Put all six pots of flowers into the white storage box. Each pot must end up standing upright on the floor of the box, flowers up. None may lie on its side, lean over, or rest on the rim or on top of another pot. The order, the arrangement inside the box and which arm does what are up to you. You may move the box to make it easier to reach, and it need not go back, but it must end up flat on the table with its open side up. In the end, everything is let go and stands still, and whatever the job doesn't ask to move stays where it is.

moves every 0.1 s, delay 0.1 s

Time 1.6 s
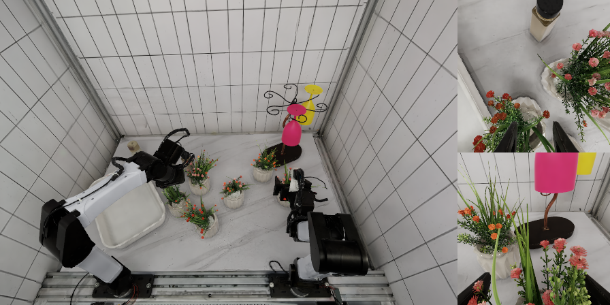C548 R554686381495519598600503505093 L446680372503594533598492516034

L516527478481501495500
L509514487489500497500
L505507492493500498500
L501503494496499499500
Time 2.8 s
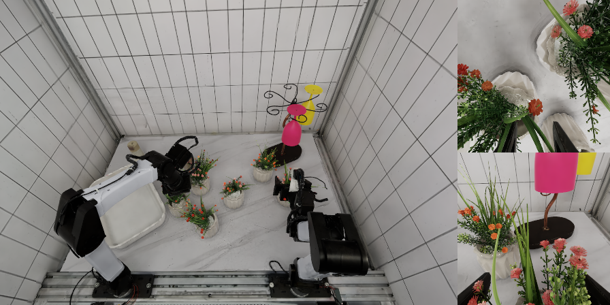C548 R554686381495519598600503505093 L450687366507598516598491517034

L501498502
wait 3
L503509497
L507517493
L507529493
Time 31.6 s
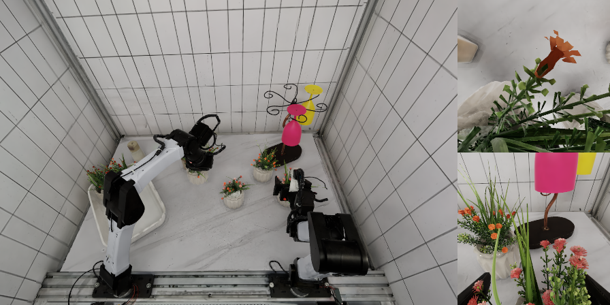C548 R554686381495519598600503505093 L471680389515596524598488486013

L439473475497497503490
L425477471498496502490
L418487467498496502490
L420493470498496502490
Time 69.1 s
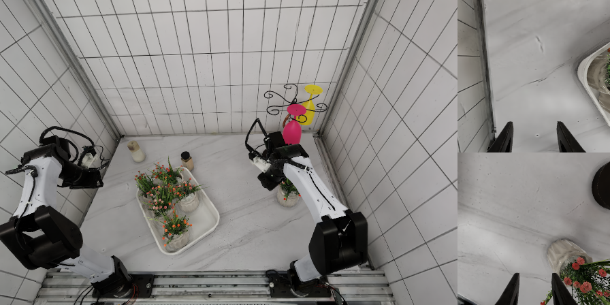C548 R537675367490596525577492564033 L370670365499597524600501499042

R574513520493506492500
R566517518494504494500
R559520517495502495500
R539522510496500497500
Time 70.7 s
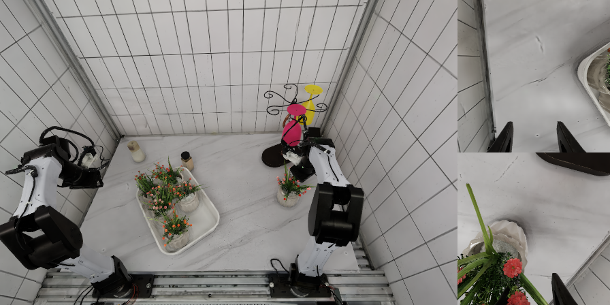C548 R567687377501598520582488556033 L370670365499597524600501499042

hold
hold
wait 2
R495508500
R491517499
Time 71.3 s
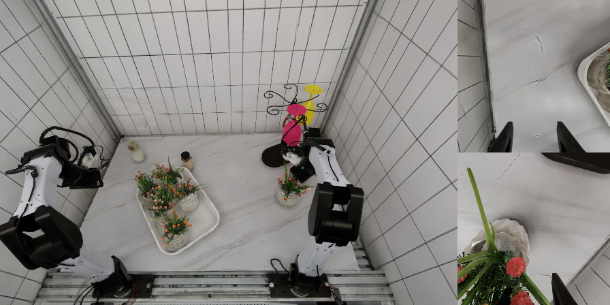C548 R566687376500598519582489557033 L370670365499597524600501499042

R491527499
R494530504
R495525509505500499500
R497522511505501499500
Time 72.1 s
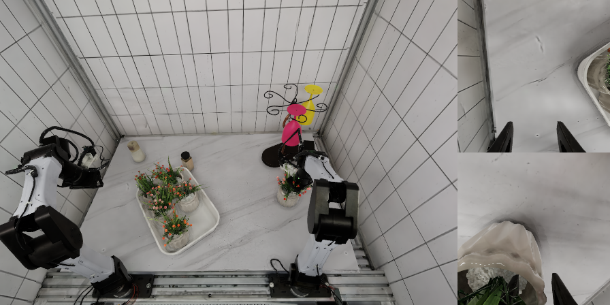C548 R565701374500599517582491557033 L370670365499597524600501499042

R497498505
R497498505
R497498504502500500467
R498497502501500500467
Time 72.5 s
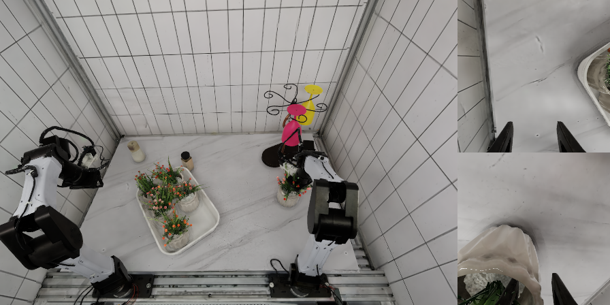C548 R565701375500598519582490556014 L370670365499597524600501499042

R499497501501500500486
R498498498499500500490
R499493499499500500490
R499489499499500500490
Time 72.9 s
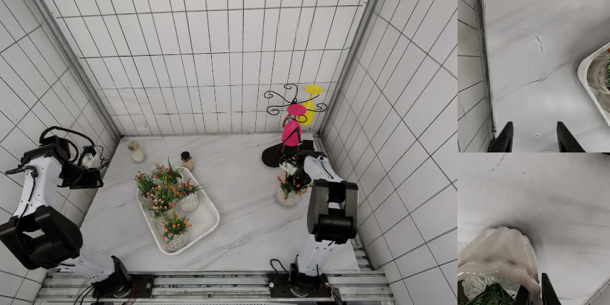C548 R565701376500598519582488556011 L370670365499597524600501499042

R499480500
R499471501
R500466503
R500466503
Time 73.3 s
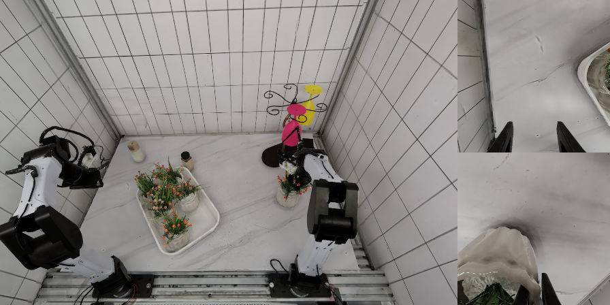C548 R565697375500598517582490557011 L370670365499597524600501499042

R500474501
R500480499
R500484500
R500484502503500500490
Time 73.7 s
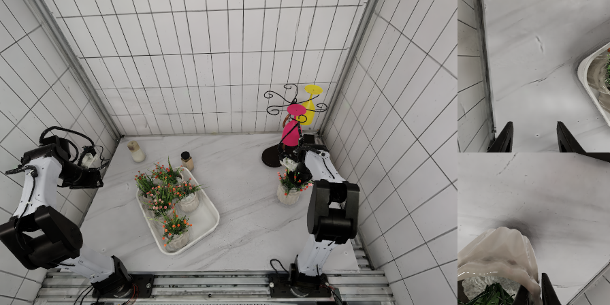C548 R564695375500599516582491557011 L370670365499597524600501499042

R501483503504500500490
R501485504504500500490
R501488503504500500490
R500493502
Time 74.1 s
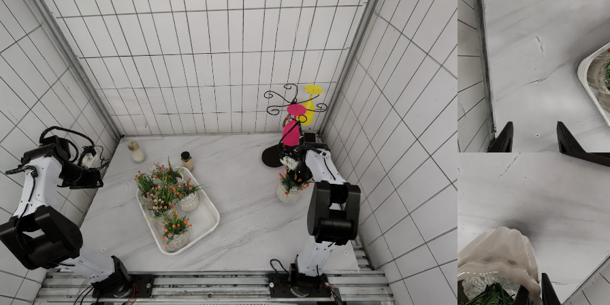C548 R565691376500598519582489556011 L370670365499597524600501499042

hold
hold
hold
hold
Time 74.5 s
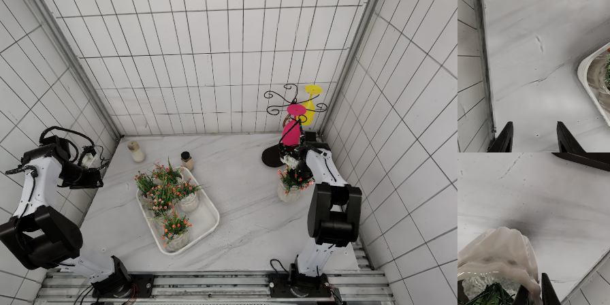C548 R564691375500598519582489556011 L370670365499597524600501499042

hold
R501492500
R501483500
R496469499
R491461497500498500490
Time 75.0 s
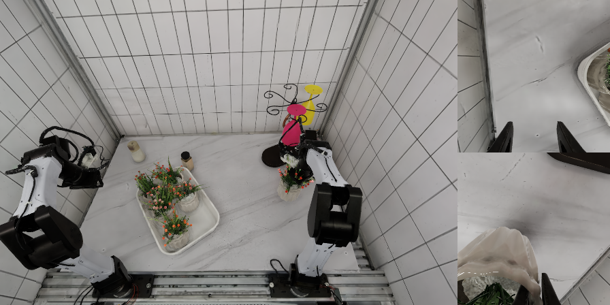C548 R564686376500598520582488556011 L370670365499597524600501499042

R477462490498497500490
R463466484497496500490
R445475477496494500490
R436481473496493499490
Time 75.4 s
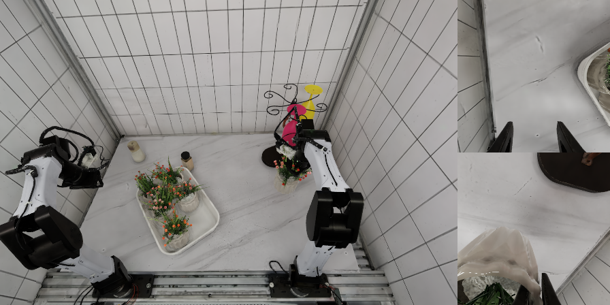C548 R554674376498598522578488561011 L370670365499597524600501499042

R431488472496493499490
R430492475497493498490
R431496477499494498490
R431498479499494498490
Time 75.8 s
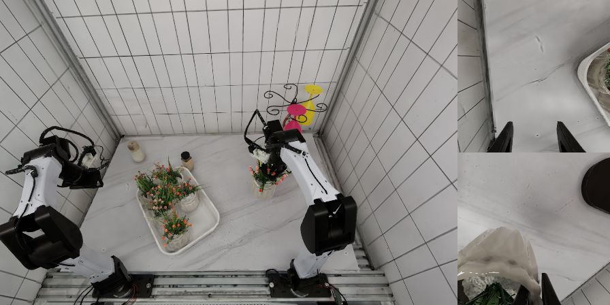C548 R528670367494598519568490573011 L370670365499597524600501499042

R431500481500494498490
R430502484500494497490
R430508485499495496490
R429512485498495496490
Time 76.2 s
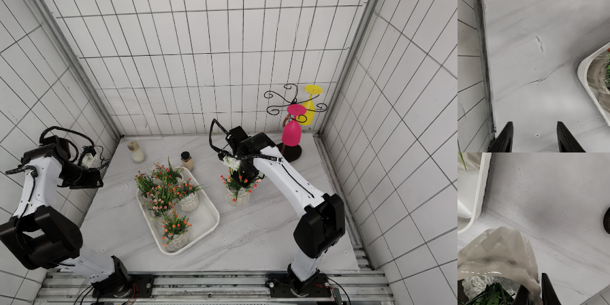C548 R502667360490598519558490581011 L370670365499597524600501499042

R431513485499496496490
R431512485500497496490
R441518487500498496490
R450524489500500496490
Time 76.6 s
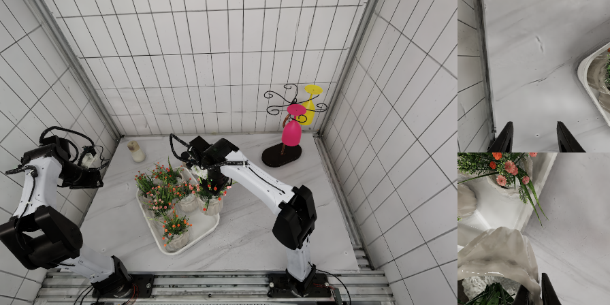C548 R477669353488598517550491586011 L370670365499597524600501499042

R470535494500502495490
R481541500501503495490
R490553504502503496490
R495566506502503497490
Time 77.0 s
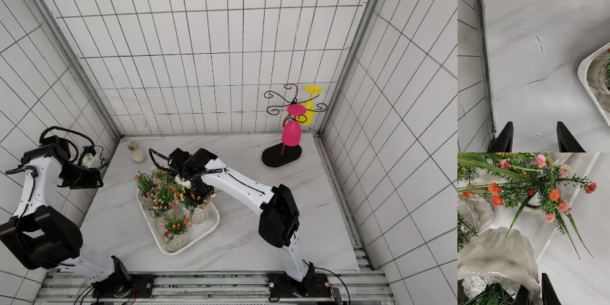C548 R469678350490598515549492587011 L370670365499597524600501499042

R496566507502502498490
R494555509504501500490
R490538511505501502490
R490531510505501502490
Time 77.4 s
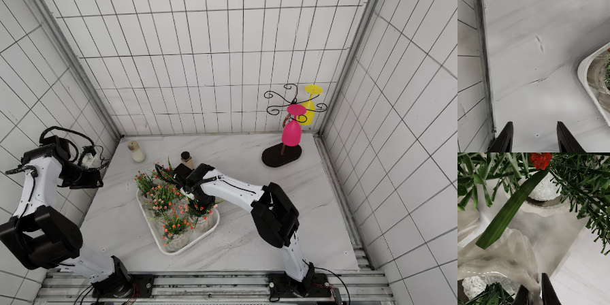C548 R470694349492599514550492586011 L370670365499597524600501499042

R494524508504501500490
R497520506503501498490
R499517504502500497490
R500516503501500497490
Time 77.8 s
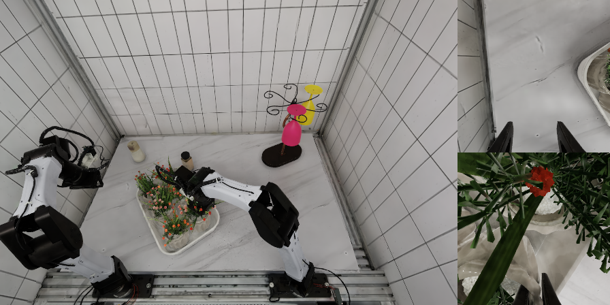C548 R468696351489598516551491586011 L370670365499597524600501499042

R501517502501500496490
R502517502501500496490
R502515501501500496490
R502509500
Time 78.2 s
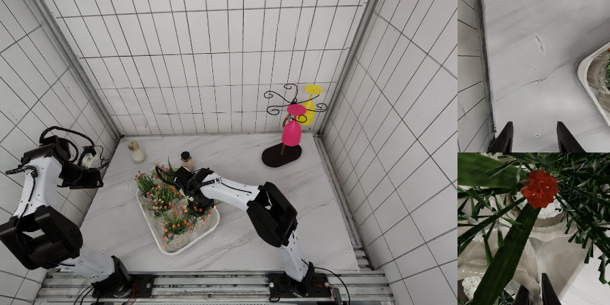C548 R469700351492598517551490586011 L370670365499597524600501499042

R501502500
hold
hold
hold
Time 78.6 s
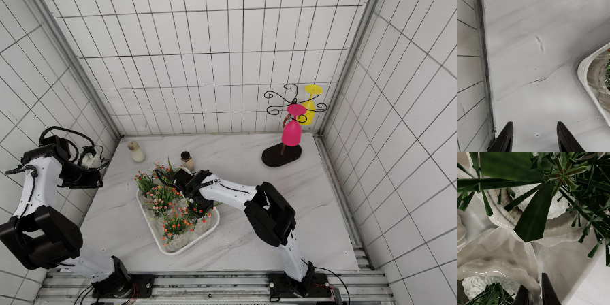C548 R468700351492598518550489586011 L370670365499597524600501499042

R501500500500500500516
R501499500500500500516
R501490500500500500513
R502480499
R503458499499501500500
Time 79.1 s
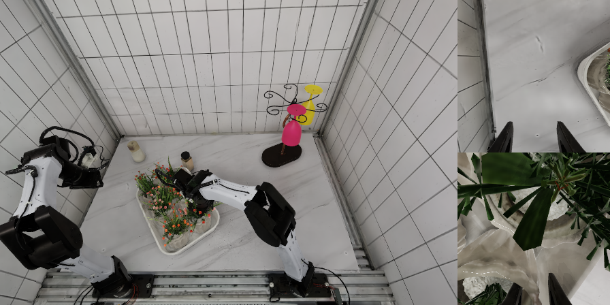C548 R468700351492598518550489586025 L370670365499597524600501499042

R502438500499502501500
R511429498499504503508
R522430493497506503508
R539443487494507502505
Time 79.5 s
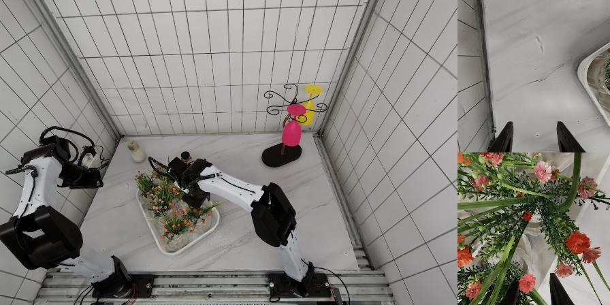C548 R466682353488597521552489584032 L370670365499597524600501499042

R548450487494508503500
R561465485494509505500
R569478482495509506500
R571490481495508506500
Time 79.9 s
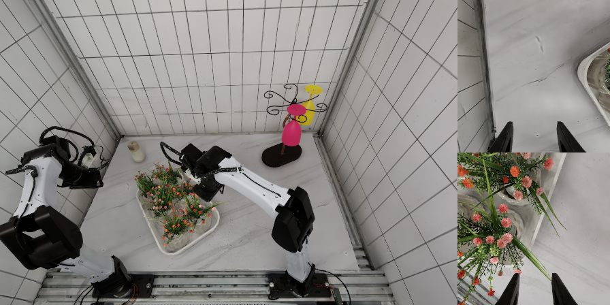C548 R484670349487597518561494579033 L370670365499597524600501499042

R564492485496506507500
R546494490498503506500
R532496492499500505500
R514497495499497504500
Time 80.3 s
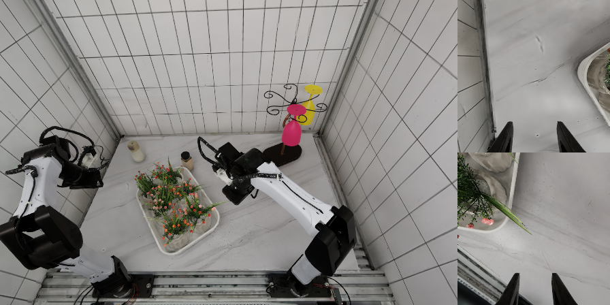C548 R503668346485597517569498572033 L370670365499597524600501499042

R505498497499496503500
R500497499500496503500
R499497498500497502500
R500497498500497502500
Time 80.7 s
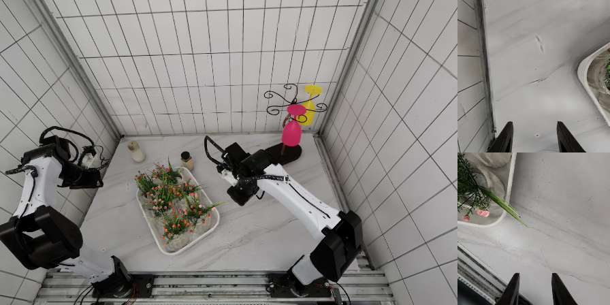C548 R504668345484597517568499573033 L370670365499597524600501499042

R500496498500498502500
R500496498
R501497499
hold
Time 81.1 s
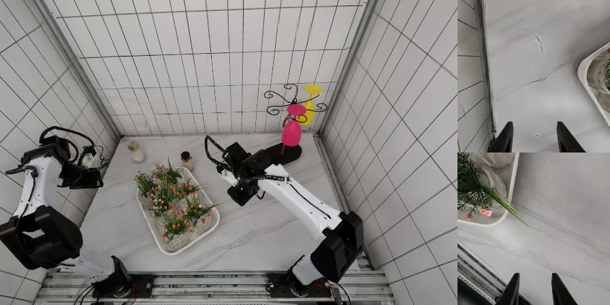C548 R504668345482597516567500574033 L370670365499597524600501499042

hold
hold
hold
hold
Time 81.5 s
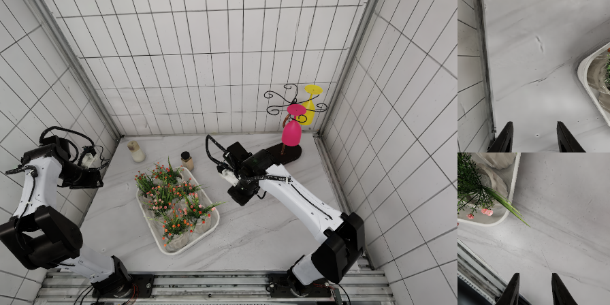C548 R504667345481597516567500575033 L370670365499597524600501499042

hold
hold
hold
hold
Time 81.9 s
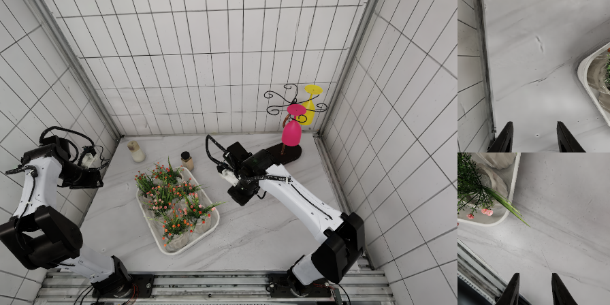C548 R504667345481597516567500575033 L370670365499597524600501499042

hold
hold
hold
hold
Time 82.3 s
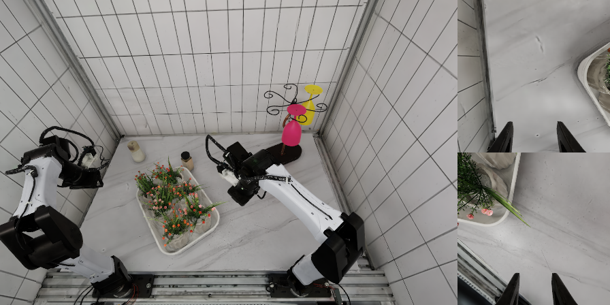C548 R504667345481597516567500575033 L370670365499597524600501499042

hold
hold
hold
hold
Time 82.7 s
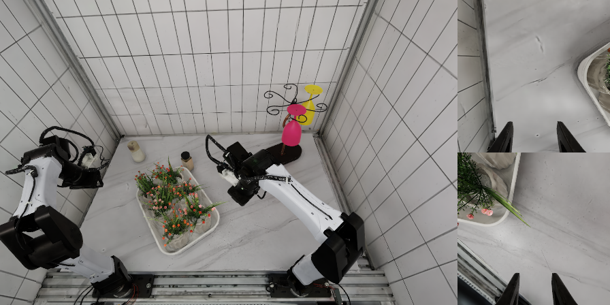C548 R504667345481597516567500575033 L370670365499597524600501499042

done
